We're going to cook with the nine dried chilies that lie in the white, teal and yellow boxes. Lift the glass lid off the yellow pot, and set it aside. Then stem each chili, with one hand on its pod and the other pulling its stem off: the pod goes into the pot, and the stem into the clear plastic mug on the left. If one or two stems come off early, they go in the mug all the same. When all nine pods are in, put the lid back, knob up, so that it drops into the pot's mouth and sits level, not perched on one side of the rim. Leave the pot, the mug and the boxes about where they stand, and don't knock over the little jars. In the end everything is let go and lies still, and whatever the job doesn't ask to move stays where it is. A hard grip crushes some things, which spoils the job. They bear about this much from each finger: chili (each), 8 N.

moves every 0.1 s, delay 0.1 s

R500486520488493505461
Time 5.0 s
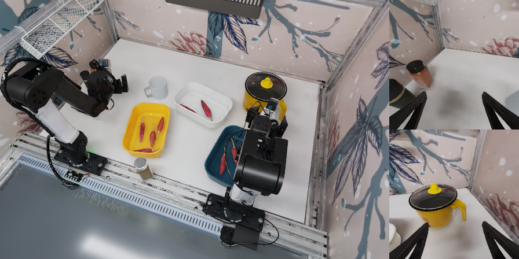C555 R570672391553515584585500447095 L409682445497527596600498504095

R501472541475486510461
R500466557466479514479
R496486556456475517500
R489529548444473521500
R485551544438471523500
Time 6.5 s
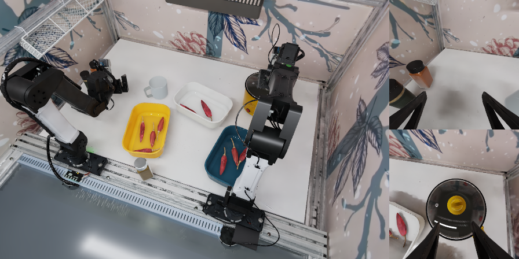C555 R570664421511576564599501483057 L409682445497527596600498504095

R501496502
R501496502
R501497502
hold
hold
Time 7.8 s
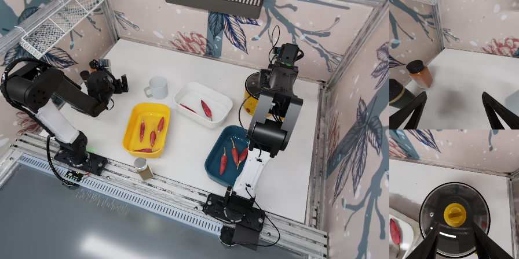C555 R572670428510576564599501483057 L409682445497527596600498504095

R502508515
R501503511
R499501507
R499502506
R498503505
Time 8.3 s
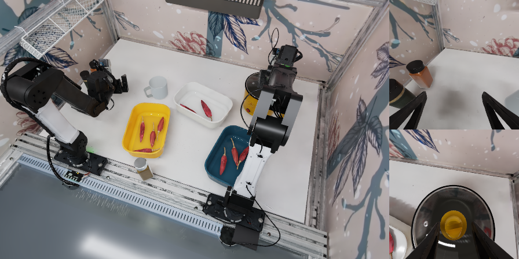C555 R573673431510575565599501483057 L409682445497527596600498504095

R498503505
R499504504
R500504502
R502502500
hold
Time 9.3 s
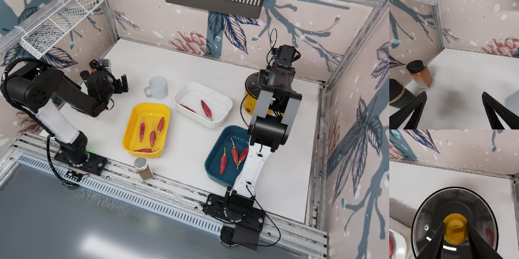C555 R573673432511575565599501483035 L409682445497527596600498504095

R500500500500500500491
R500500499500500500491
R500500500500500500491
R500495500
R500489500
R500480500
R500471500
R500460502
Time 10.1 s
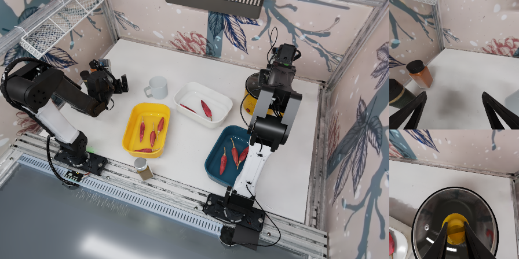C555 R573672432511577563598501483030 L409682445497527596600498504095

R499451503503499499490
R489455509503499499490
R479464514
R460482525
R448496532
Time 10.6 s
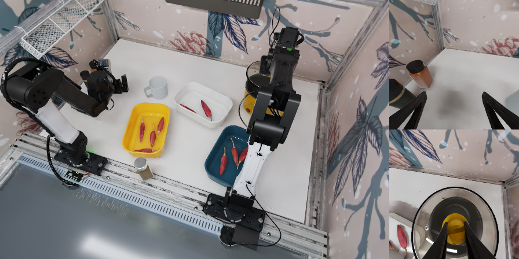C555 R570658435511575565599500483030 L409682445497527596600498504095

R442503538
R443502540502503501490
R448496541504504500490
R451492542505505499490
R461499536505505499490
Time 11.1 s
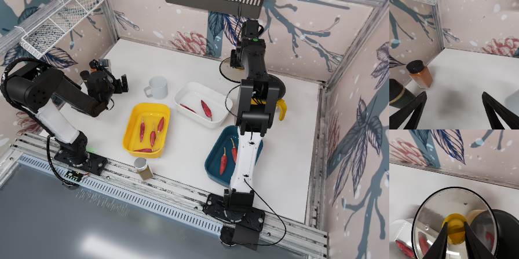C555 R543665450507578562599501488030 L409682445497527596600498504095

R469508529505505499490
R485525515503505500490
R497534511504505499490
R506540509506505499490
R508544509507504499490
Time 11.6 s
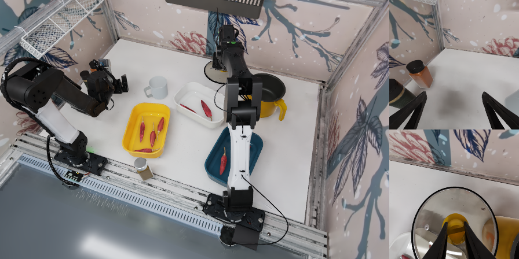C555 R530677457508580560599500487030 L409682445497527596600498504095

R506540512509502499490
R506535515510502499490
R505529514509501499490
R503535507504501498490
R499537501
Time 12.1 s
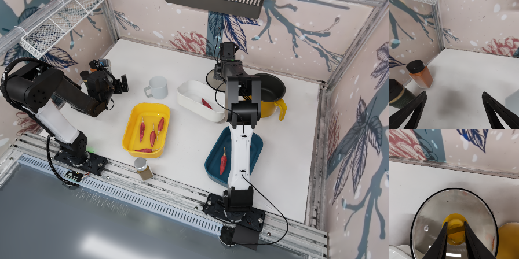C555 R533690460511574566598502482030 L409682445497527596600498504095

R497537495497499499490
R497528493496498499490
R497516496
R497506499
R497506499
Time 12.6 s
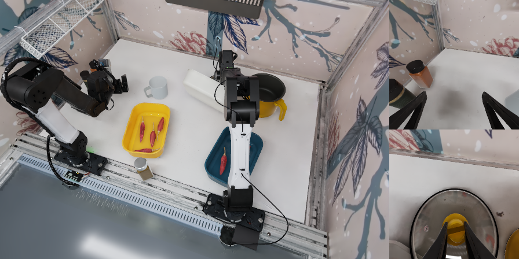C555 R534699460511575565598501481030 L409682445497527596600498504095

R497506499
R497506499
R497506498
R497506498
R497506498
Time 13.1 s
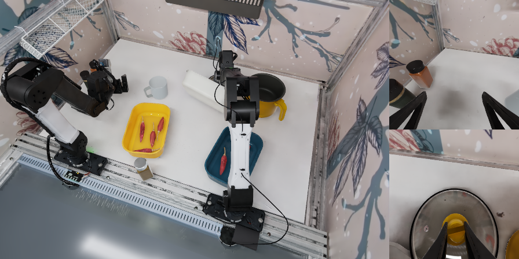C555 R533700460511575566598501482030 L409682445497527596600498504095

R497505498
R498505497
R498505497
R499505497
R499504497
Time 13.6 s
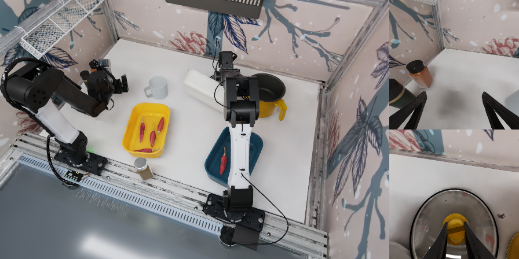C555 R533700460511574566599500483030 L409682445497527596600498504095

R500504497
R500504497
R500504497
R500504497
R500504497
R500504497
R500504497
R500504497
R500504497
R500504497
R500504497
R500504497
R500504497
R500504497498500500519
R500504497499500500519
R500502499499500500514
hold
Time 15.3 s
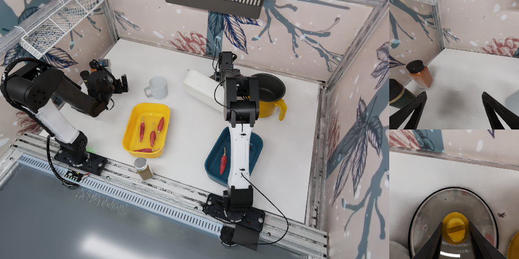C555 R533700460511575566599500483047 L409682445497527596600498504095

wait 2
R499490494
R498479488
R498460486
R498442486
R493428489503500500484
R489412495508501501484
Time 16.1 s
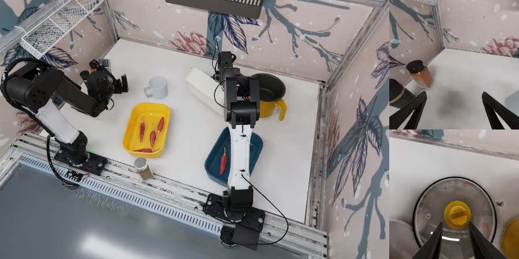C555 R532701452511581557599498484044 L409682445497527596600498504095

R473413491509500502491
R459422484509499503500
R448440472506499503500
R442456464503499503500
R441464461502500504500
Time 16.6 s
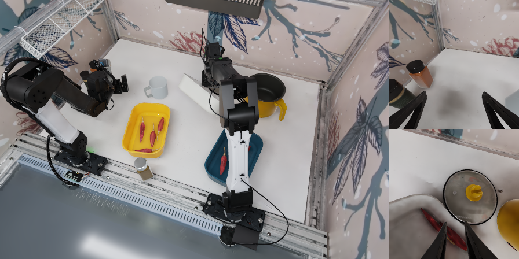C555 R515687441506585552600498492032 L409682445497527596600498504095

R444466463503501504500
R447466464503503505500
R447466465503503505500
R445466465503504505500
R444468464502504505500
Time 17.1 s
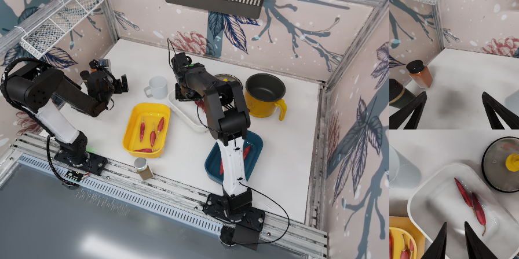C555 R491688422501591541600499500032 L409682445497527596600498504095

R443469464502504505500
R442468466502504506500
R440467470503504507500
R438470471502504507500
R438478469500504507500
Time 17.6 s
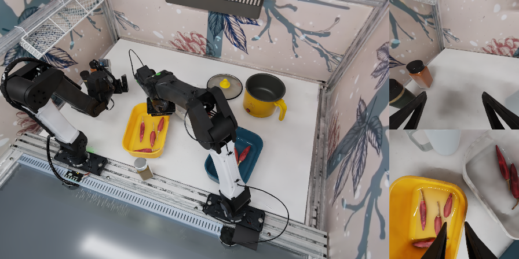C555 R463687398497595531600500507032 L409682445497527596600498504095

R438485466497503506500
R459485481499505506500
R477482497502506506500
R493480509504507506500
R497478516506507507500
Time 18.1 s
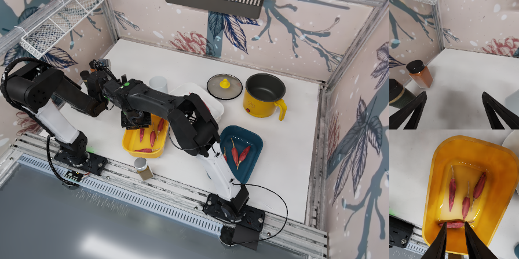C555 R445688384497597523599500511032 L409682445497527596600498504095

R495479517506506507500
R493479517507505508500
R493480516507504507500
R495485511505502505500
R496487507504501504500
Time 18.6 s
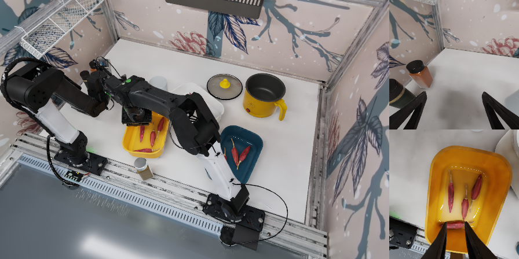C555 R445685386495597525600503506032 L409682445497527596600498504095

R497489504504500503500
R499492503503500502500
R501493501
R502495500
R502499499
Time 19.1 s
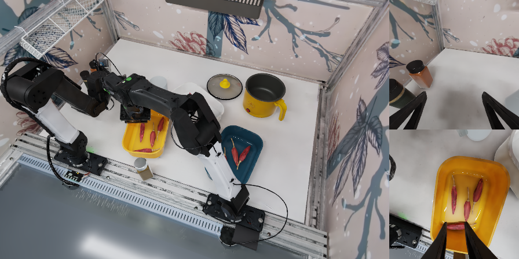C555 R443682388492596528600507505032 L409682445497527596600498504095

R502503499
R502505498
R502505498
R502504498
R501503499
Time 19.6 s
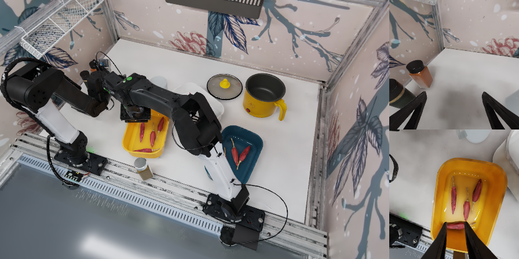C555 R444682388492595529600507505032 L409682445497527596600498504095

hold
hold
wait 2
R494513505494501496500
R488524511489503492500
R488539511489503492500
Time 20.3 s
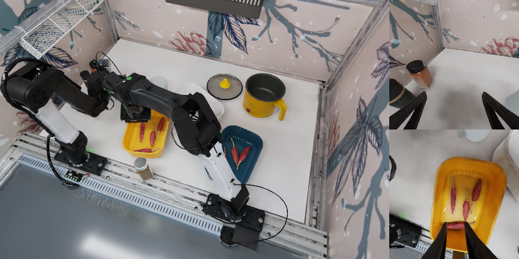C555 R443682389493596528600506505032 L409682445497527596600498504095

R497554502489502492500
R507552490490501493500
R503542492493501497500
R498530496495501499500
R496522498496501500500
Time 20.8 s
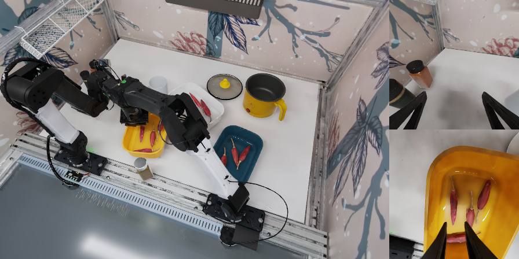C555 R442694391501598522600499503032 L409682445497527596600498504095

R497517498496501500500
R498516497496501500500
R498515497496501500500
R499515496496501499500
R500514496496500499500
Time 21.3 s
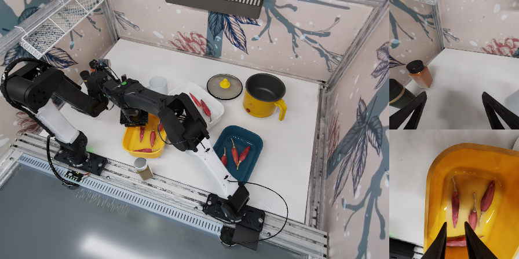C555 R441696391500598522600500503032 L409682445497527596600498504095

R500510497
R500504498
hold
hold
hold
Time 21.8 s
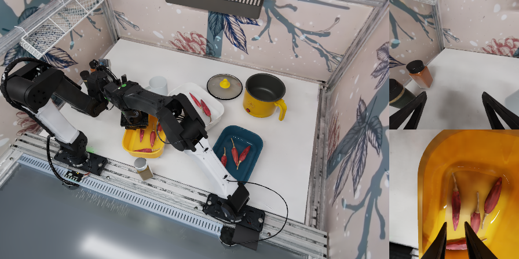C555 R441700391500598518600499503032 L409682445497527596600498504095

R501506500
R501512500
R501517501
R499518502
R498517503
R497516503
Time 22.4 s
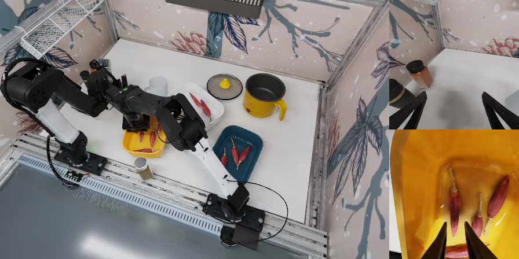C555 R442705390501598518600498503032 L409682445497527596600498504095

R497513502
R497511502
R498507502
R498504502
R499503502
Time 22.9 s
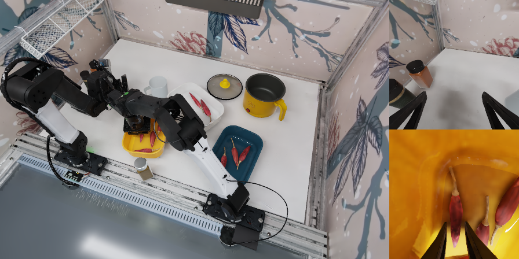C555 R441709390501598518600499503032 L409682445497527596600498504095

R499503501
R500503500
R500503500
R500503500
R501503500
R501503500
R501503500
R501503500
R501503500
R501503500
R501498500
R501493500
R501495500
R500497500
R500497500500500500478
R500497500500500500478
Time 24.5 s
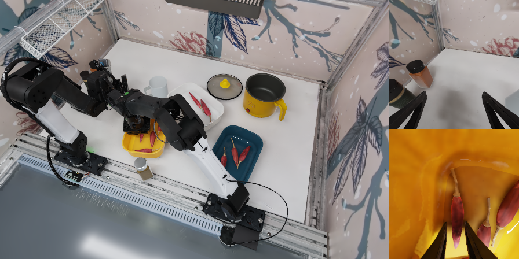C555 R441709391500598519600500503027 L409682445497527596600498504095

R501497500500500499488
R501497499
R501497499
R501497499
R501497499
R501497499
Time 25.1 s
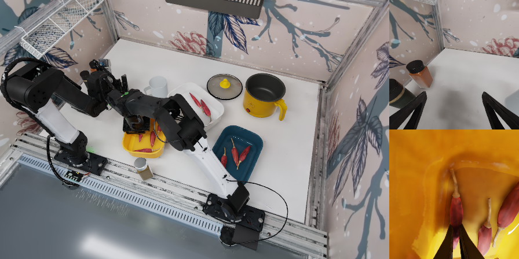C555 R441709391499598519600500503012 L409682445497527596600498504095

R501497500
R501497500
R500497500
R499497501
R499497501
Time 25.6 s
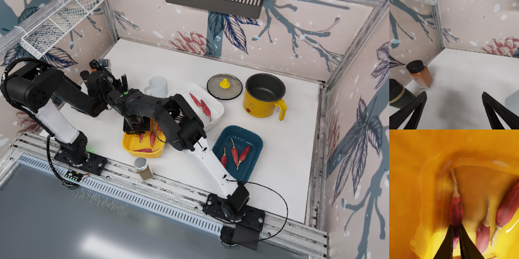C555 R441709390501598518600499503012 L409682445497527596600498504095

R499497502
R498497502
R498497502
R498497502
R498497502
R498497502
R498498502
R498498502
R498498502
R498498501
R498498501
R499498501
R499498501
R499498501
R499498500
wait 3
R500486500
R500473500
R500454500
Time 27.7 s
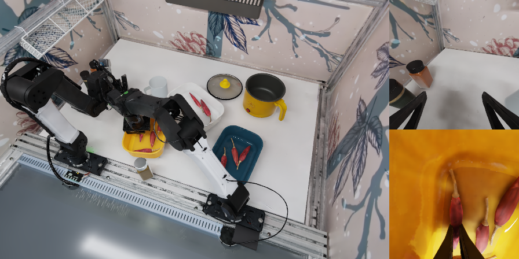C555 R441707391501598519600499502012 L409682445497527596600498504095

R502442498
R515439499499501502500
R528442499498501503500
R553457503497502508500 L521483497490506493500
R568470510496502513500 L541465494480512486500
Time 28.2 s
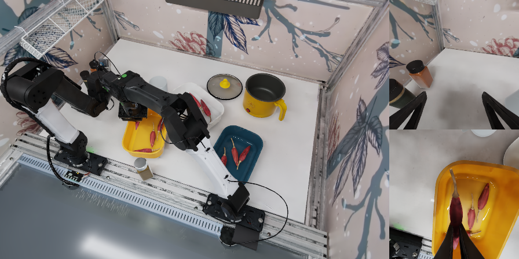C555 R442687394496597522600504501012 L409682445497529596600498504095

R578483514496501517500 L560453490472517480460
R571485522499500522500 L567465483464519479460
R563486523501498525500 L570509474453521483470
R559486522503496527500 L573536468448522485490
R558486522504495527500 L576540466450522484495
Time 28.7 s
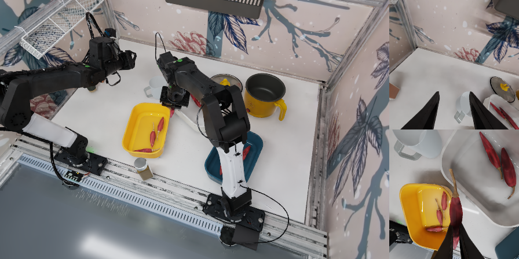C555 R479680402481596519597521489012 L434656446528545585594470485049

R559485521505494527500 L578529466454521481500
R558484520505494527500 L581516469457520479500
R558484518505493527500 L583507471459520477500
R531487508504492521500 L585503472460520476500
R505492502503490515500 L584502471461521476500
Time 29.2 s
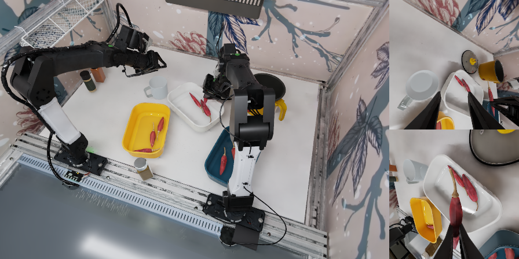C555 R511675413458587526587547484012 L465663439560568541578440484047

R484499495501490510500 L581501471463520478500
R480502494499491508500 L577499473466519479500
R486503496499494507500 L566502477473514484500
R490504497498496506500 L555504481480510488500
R492504497498497505500 L535501488488506492500
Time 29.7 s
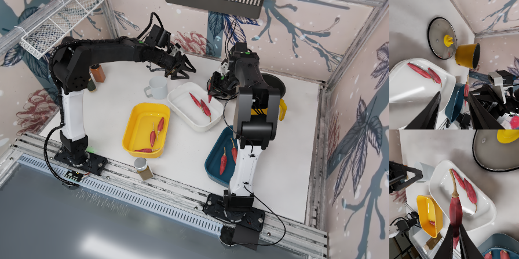C555 R511673413450582526584554491012 L494666433580560500560420498047

R494503498498498503500 L519495494494503494500
R497501498 L508491499498501496500
R498500499 L505491501499500496500
L504492502500500497500
L504493501
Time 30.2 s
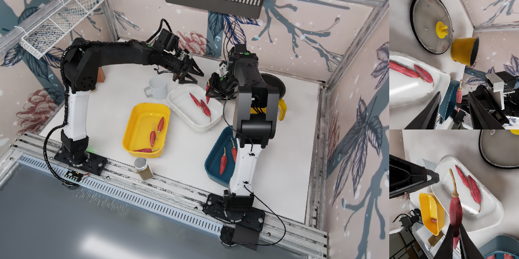C555 R509674413446581523582557492012 L501668430582556493556417503047

L503494501
L502496501
L501498500
hold
hold
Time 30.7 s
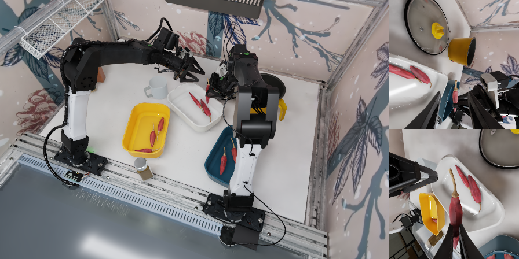C555 R509674413446581523582557492012 L502666430584554493554416503047

hold
L508505497
L515509495
L521512494
L525516493
L523516495
L520513498
L514510502
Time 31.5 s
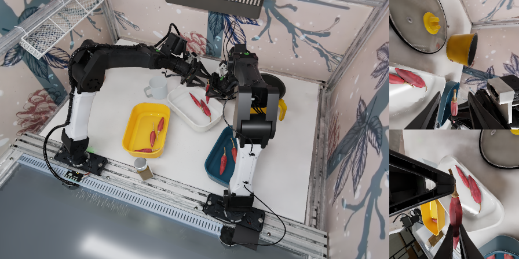C555 R509674413446581523582557492012 L509669427584554490554416502047

L510507504
L506506504
L503505504
L502506503
L501506502
